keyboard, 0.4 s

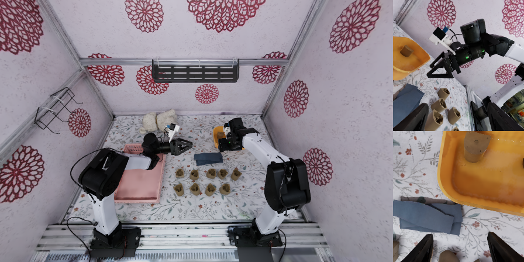R 163 691 458, -19 91 36, 98 14 17, 66. L -34 605 413, 100 -5 7, 1 -72 -69, 72. Camera 799, 0 77 64, 100 0 0

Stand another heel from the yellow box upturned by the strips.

R> d2 f1 w57 k2 q1 l3
